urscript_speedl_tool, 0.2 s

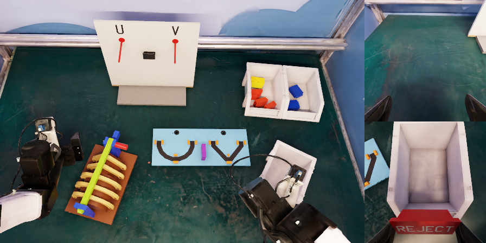R 265 767 191, 27 82 50, 87 2 -50, 75. L -329 794 372, -12 47 88, 99 2 13, 97. Camera 859, 3 88 48, 100 -3 0

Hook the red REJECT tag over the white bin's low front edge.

speedl(in_tool([-0.003, 0.002, 0.003, -0.01, 0.00, -0.02]), a=5) # right
rq_move(72) # right
speedl(in_tool([0.000, 0.000, 0.000, 0.00, 0.00, 0.00]), a=5) # left
rq_move(0) # left
